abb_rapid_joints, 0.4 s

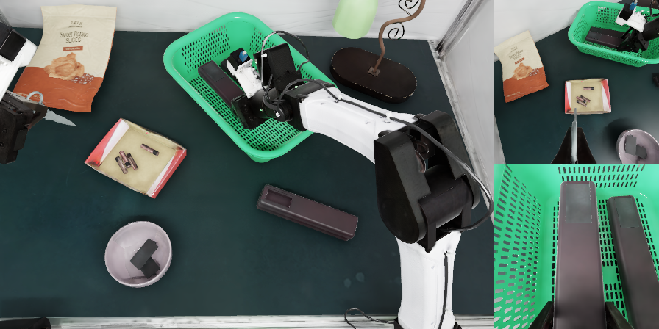R joints 27 125 91 -15 -6 -7, 492 -29 62, 52 39 -76, 60 -80 0, 46. L joints 3 65 78 -60 20 28, 295 267 304, 66 -29 -69, -49 -87 -10, 4. Camera -7 6 728, 47 -5 -88, -1 -100 5
T_ROB_R: MoveAbsJ [27.2,125.2,90.7,-14.6,-6.3,-7.3], vmax, fine, tool0;
T_ROB_R: g_MoveTo 46.4;
T_ROB_L: MoveAbsJ [2.9,64.8,77.7,-59.8,19.8,27.8], vmax, fine, tool0;
T_ROB_L: g_MoveTo 3.6;

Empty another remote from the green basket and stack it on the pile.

T_ROB_R: MoveAbsJ [25.4,115.8,93.7,-20.7,-9.4,-9.3], vmax, fine, tool0;
T_ROB_R: g_MoveTo 0.0;
T_ROB_L: g_MoveTo 0.0;
